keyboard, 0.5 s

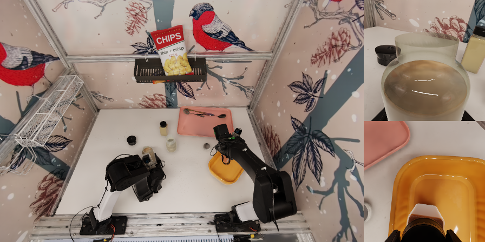R 242 771 447, 32 85 41, 77 2 -63, 43. L -189 841 444, -31 10 95, 94 -10 32, 63. Camera 883, -1 76 65, 100 1 0

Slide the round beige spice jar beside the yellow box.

R> a1 z15 L> d56 r4 s17 e11 x15
